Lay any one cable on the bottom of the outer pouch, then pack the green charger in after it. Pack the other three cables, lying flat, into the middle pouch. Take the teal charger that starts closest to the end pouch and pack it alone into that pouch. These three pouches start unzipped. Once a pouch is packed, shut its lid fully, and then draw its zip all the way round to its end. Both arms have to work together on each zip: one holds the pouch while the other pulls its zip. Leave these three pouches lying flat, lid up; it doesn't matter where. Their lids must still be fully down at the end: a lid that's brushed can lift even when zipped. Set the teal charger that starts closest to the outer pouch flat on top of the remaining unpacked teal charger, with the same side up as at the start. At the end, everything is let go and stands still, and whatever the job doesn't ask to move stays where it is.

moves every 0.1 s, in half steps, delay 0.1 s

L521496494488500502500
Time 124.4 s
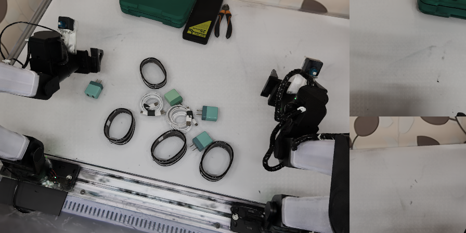C565 R577651354525526593596503473094 L432664384518554582598493483094

L542492485477500505500
L563482479465500509500
L564476476459498511500
L560488467450494515500
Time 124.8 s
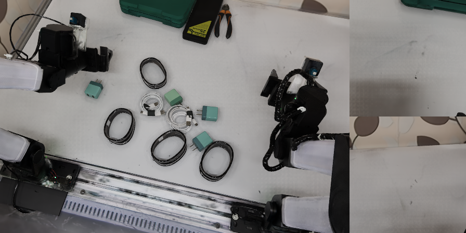C565 R577651354525526593596503473094 L443660384522563575597492478094

L552504454443490518500
L548512447439490521500
L545518443437490523500
L543516442437490523500
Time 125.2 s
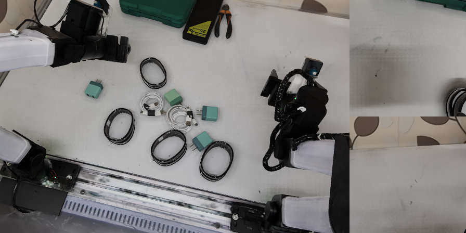C565 R577651354525526593596503473094 L456656381520577561597492478094

L543510442437492523500
L545506442439492523500
L546504439439492523500
L521508444453494518500
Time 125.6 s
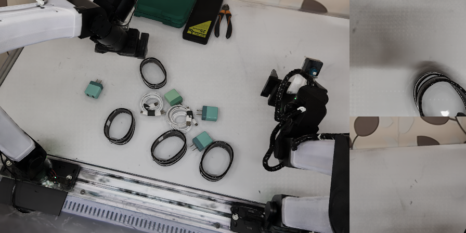C565 R577651354525526593596503473094 L470655377512592537598495481094

L517506443455494518500
L511504445457496517500
L523498454461496516500
L514500460470498512500
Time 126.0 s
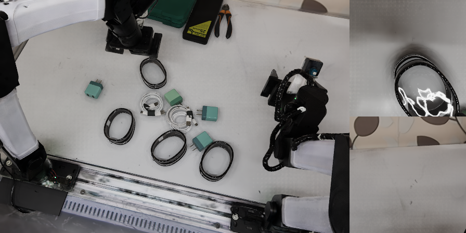C565 R577651354525526593596503473094 L476654373508598521598496482094

L505502458470498514500
L500502463472496514500
L506500470474496514500
L506502468478498511500
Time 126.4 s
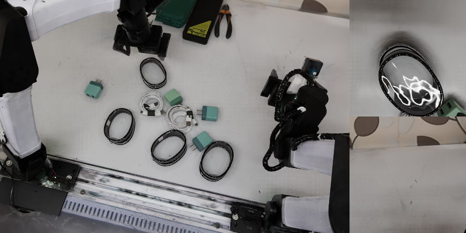C565 R577651354525526593596503473094 L480653371506599512598497482094

L501500467478498511500
L500500469480498510500
L501500473480498510500
L501500473482498510500
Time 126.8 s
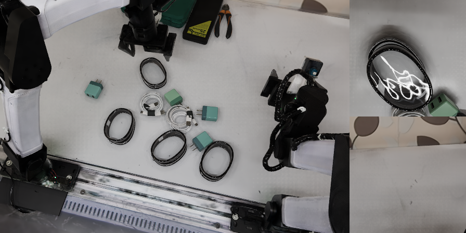C565 R577651354525526593596503473094 L483652370504600506598497483094

L495502475484500512500
L491502477488498511500
L487504478490498510500
L486504482491498508500
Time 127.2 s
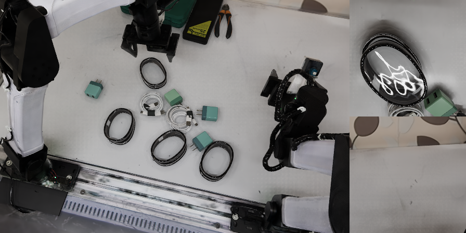C565 R577651354525526593596503473094 L484652368503600502598497483094

L487504484491498508500
L488504484491500508500
L489504488493500508500
L494502491495500505500
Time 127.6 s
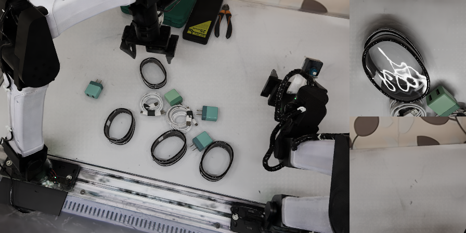C565 R577651354525526593596503473094 L483653367501600500599499483094

L497500495
hold
hold
hold
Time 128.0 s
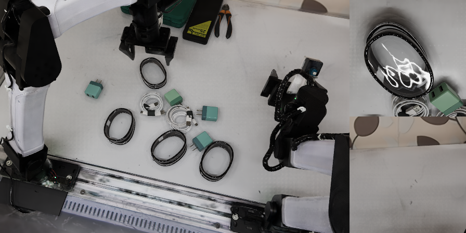C565 R577651354525526593596503473094 L482653366499600498599500483094

hold
L499510504502486500500
L498520509502470500500
L496530511502458500500
L492538512500452500500
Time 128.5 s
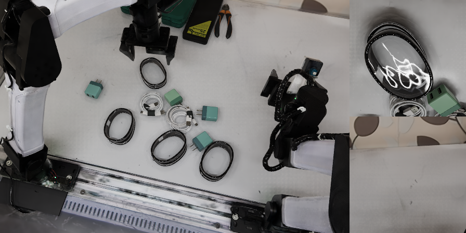C565 R577651354525526593596503473094 L483654366500600498600500492094

L493542514500450500500
L493542516502448500500
L492542518502446498500
L490542520502444498500
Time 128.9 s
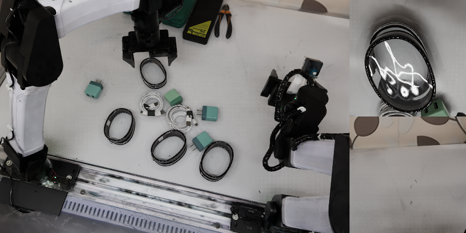C565 R577651354525526593596503473094 L482659367499600498599501515094

L492544520502452498500
L493544516502462500500
L494542511502472500500
L494536509502478500500
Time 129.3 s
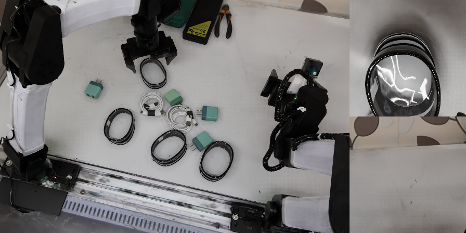C565 R577651354525526593596503473094 L482664368499600498594501534094

L494526509502484500500
L494524509502490500500
L493526508502492500500
L491530506500494500500
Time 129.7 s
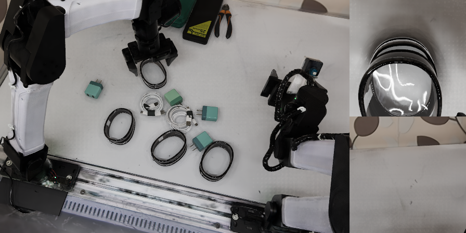C565 R577651354525526593596503473094 L482667369500600499592500539094

L489532506
L491524506
L491518506
L491512506
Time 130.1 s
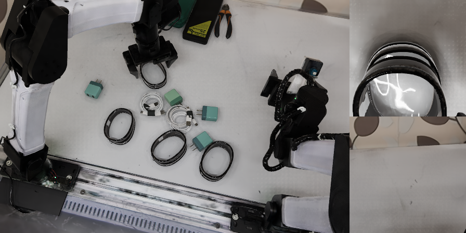C565 R577651354525526593596503473094 L482669369500600499592500540094

L491510504
L488510502
L488510502
L490508502
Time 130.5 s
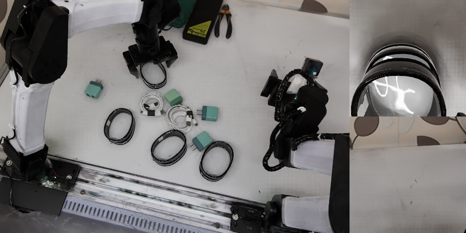C565 R577651354525526593596503473094 L481670369500600498591501541094

L496504503
hold
hold
hold
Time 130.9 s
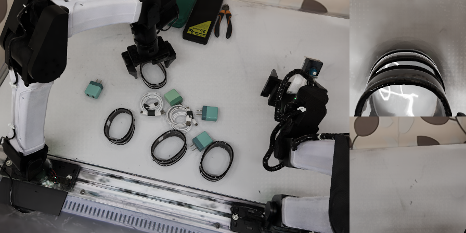C565 R577651354525526593596503473094 L481671370500600499591500541094

hold
L500500498500500500472
L500500498500500500472
L500500498500500500484
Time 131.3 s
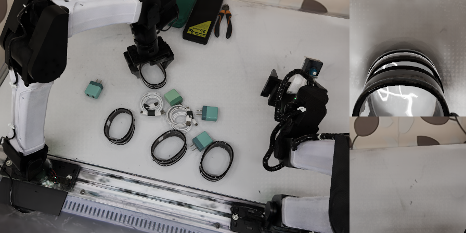C565 R577651354525526593596503473094 L481671370500600499591500541076

L500498498500500500494
L500498498500500500494
L500500498500500500494
L500494498505500493504
L500488498509498484500
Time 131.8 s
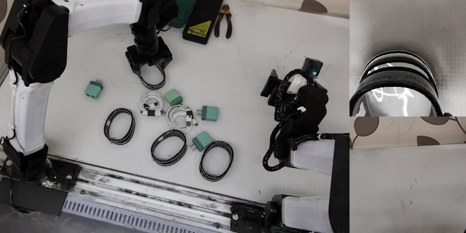C565 R577651354525526593596503473094 L481671370500600499591500541072

L500482498516500468500
L500478502520500457500
L503476505524500450500
L511472512525502446500
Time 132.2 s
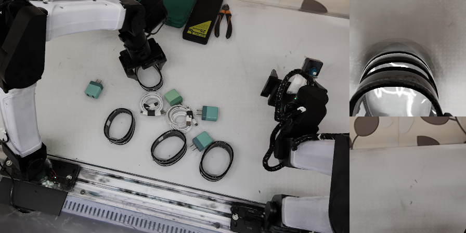C565 R577651354525526593596503473094 L478670367513599505589486543072

L515470515529504443500
L515470515531506442500
L517468515533508442500
L517468515533508442500
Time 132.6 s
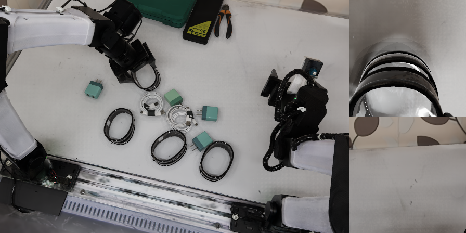C565 R577651354525526593596503473094 L475668366539590517580457542072

L515468513533508442500
L515468513533508442500
L515470511535508442500
L513470512535508444500
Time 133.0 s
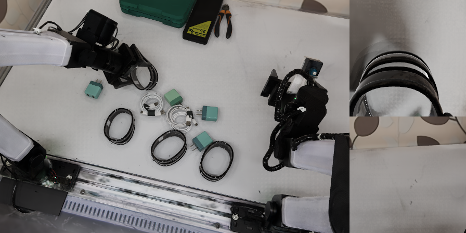C565 R577651354525526593596503473094 L474666366561574527565433535072

L510470510533506444500
L508468507533506444500
L510470508526504458500
L513470512519504474500
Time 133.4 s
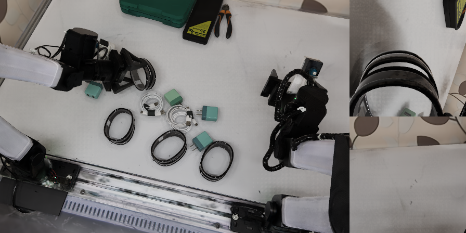C565 R577651354525526593596503473094 L473666365576555535548417527072

L515470513513504485500
L515472511512504489500
L513472512512504491500
L513472512512506491500
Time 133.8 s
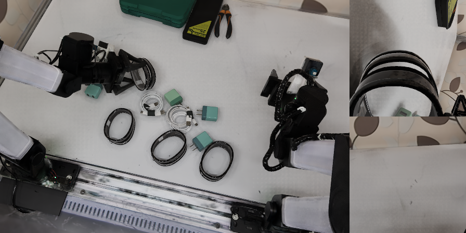C565 R577651354525526593596503473094 L473666365579551536544414526072

L510474510513504493500
L508480509509504494500
L506484509507502496500
L503490505
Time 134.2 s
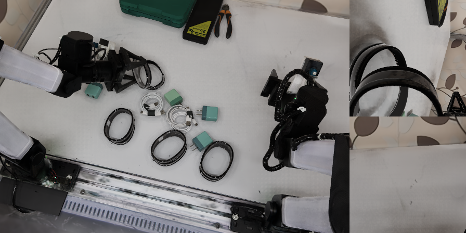C565 R577651354525526593596503473094 L475663366581546536541411522072

L501496506
L501496504
L501498504
L499498504
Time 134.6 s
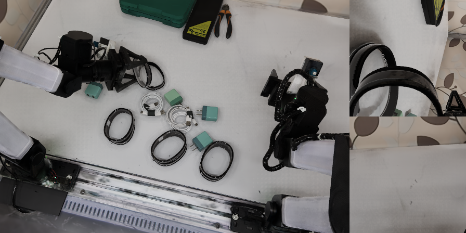C565 R577651354525526593596503473094 L475663366581546536541411521072

hold
hold
hold
hold
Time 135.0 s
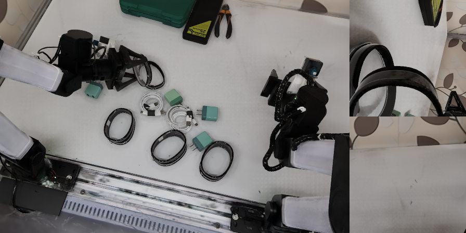C565 R577651354525526593596503473094 L475662367581545536541411520072

hold
L500502498498500502522
L500502498498500500522
L500502498498500500515
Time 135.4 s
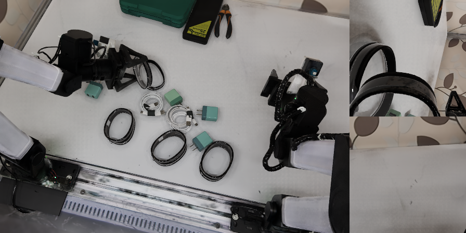C565 R577651354525526593596503473094 L475662367581545536541411520092

L500504498
L500504498
L500504498
L488508492
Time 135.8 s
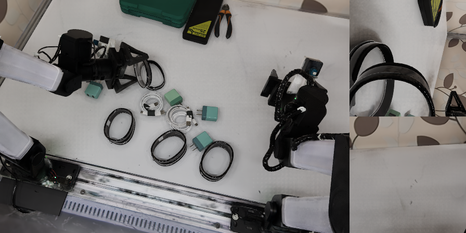C565 R577651354525526593596503473094 L475662367581545536541411520092

L475512487
L463504481
L459492472
L474472475498502509500
L488462480495504517500
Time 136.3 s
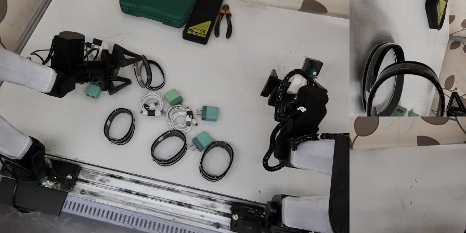C565 R577651354525526593596503473094 L469661366580546538541411521092

L499474486486504530500
L501488494480502539500
L504508489473500548500
L501522484469498556500
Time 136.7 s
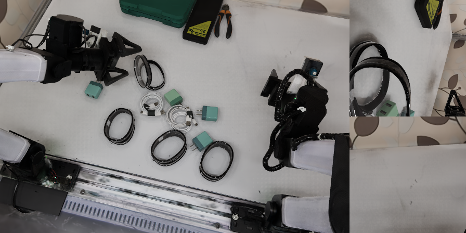C565 R577651354525526593596503473094 L471653368575557534552418523092

L496530482468496560500
L493538485466496562500
L484548483465494565500
L479548480467494566500
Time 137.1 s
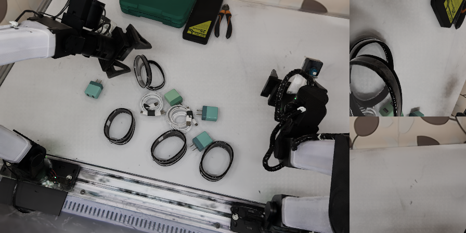C565 R577651354525526593596503473094 L475653369559577525570436531092

L475546477467496566500
L471540478469496566500
L466538476469496566500
L464538475469496568500
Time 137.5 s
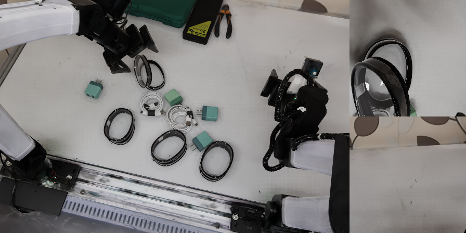C565 R577651354525526593596503473094 L476656369539590516583457537092

L464534473469494568500
L463532471469494568500
L461526471469494568500
L461520469468494570500
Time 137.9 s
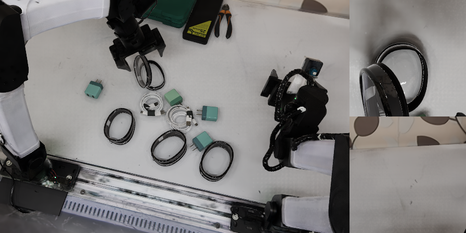C565 R577651354525526593596503473094 L478660370512599504591487539092

L461516469470494563491
L460514467473494559491
L456508464481494545495
L456504466487494533500
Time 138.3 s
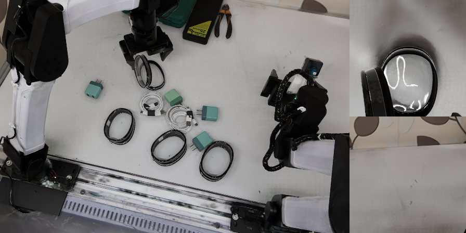C565 R577651354525526593596503473094 L479662371494600496591507540085

L457500470489496527500
L466500476492496520500
L471500479493496518500
L474502483495496517500
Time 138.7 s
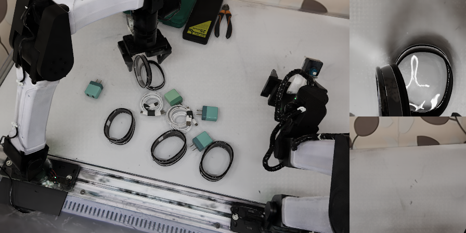C565 R577651354525526593596503473094 L476662369487599492590515541085

L478502484497498515500
L485504489496500511500
L492504491497500507500
L495504497
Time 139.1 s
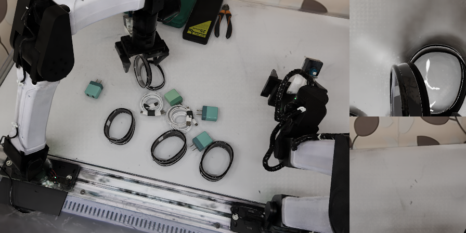C565 R577651354525526593596503473094 L474662367482598491589520541085

hold
hold
hold
hold
L502500502500500498460
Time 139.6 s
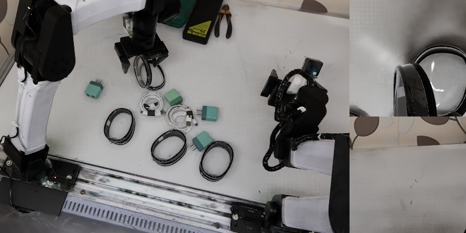C565 R577651354525526593596503473094 L473662367480598490588522541085

L502500502500500498460
L502500500500500498462
L502500500500500498482
L502500500500500498491
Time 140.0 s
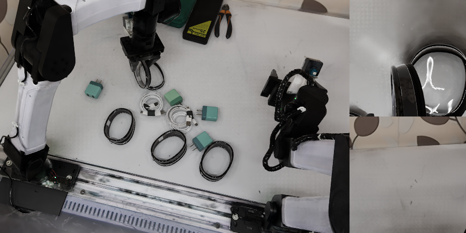C565 R577651354525526593596503473094 L473662367480598490588522541029

hold
hold
hold
L502498500500500498494
L502496500500500498494
